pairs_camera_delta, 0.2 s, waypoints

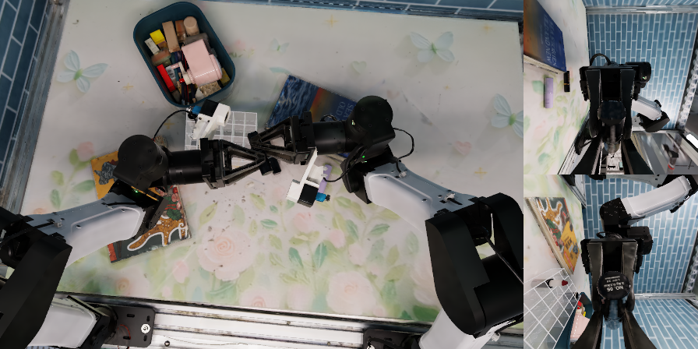R -6 -53 605, -100 8 -2, 0 -24 -97, 20. L -7 -23 597, 100 -9 2, 0 -24 -97, 20. Camera 750, 0 -23 -97

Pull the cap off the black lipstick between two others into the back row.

R: position x=-4 y=-32 z=+1 rotation rx=+0.6 ry=+0.9 rz=+4.5 grip=-5 | L: position x=+9 y=+28 z=-8 rotation rx=+0.4 ry=+1.0 rz=+3.0 grip=-6
